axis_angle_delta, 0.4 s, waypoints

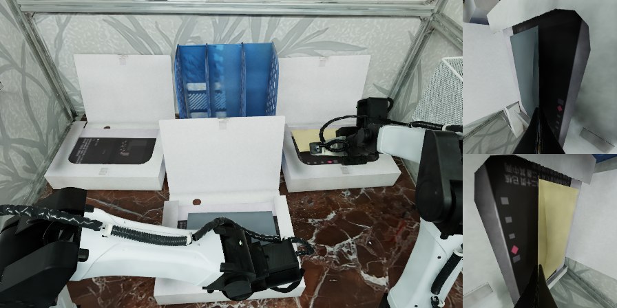R 487 -324 85, 62 5 -78, 78 6 62, 1. L 176 -10 86, 64 3 -77, -77 -2 -64, 1. Camera -117 -1 707, 68 -1 -73, 0 -100 1

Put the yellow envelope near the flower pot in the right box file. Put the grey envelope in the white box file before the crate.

right position: -0.8 -0.2 -1.0; rotation: -0.29 0.91 -0.29 1.7; gripper: 0.0
left position: -0.4 0.5 -1.1; rotation: -0.02 0.95 0.32 2.2; gripper: 0.0
